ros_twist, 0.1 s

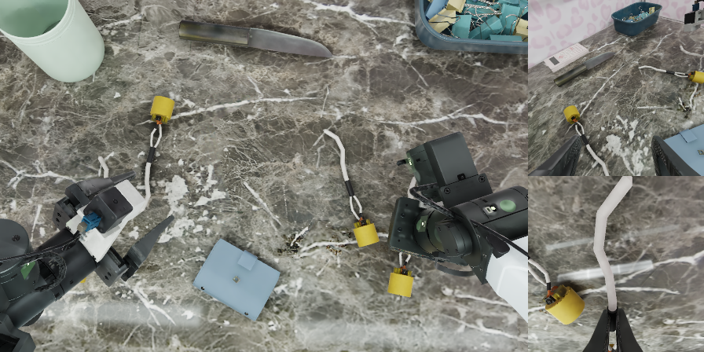R 258 -219 51, 2 2 -100, -26 -96 -3, 8. L 293 131 159, 61 -65 -46, -76 -65 -8, 67. Camera 225 4 768, 16 -2 -99, -1 -100 2

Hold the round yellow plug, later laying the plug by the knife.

right_twist: {linear: {x: 0.071, y: 0.101, z: 0.068}, angular: {x: 0.14, y: -0.11, z: -0.39}}
right_gripper: {position: 0.000}
left_twist: {linear: {x: -0.019, y: -0.068, z: -0.014}, angular: {x: 0.02, y: -0.14, z: 0.06}}
left_gripper: {position: 0.066}
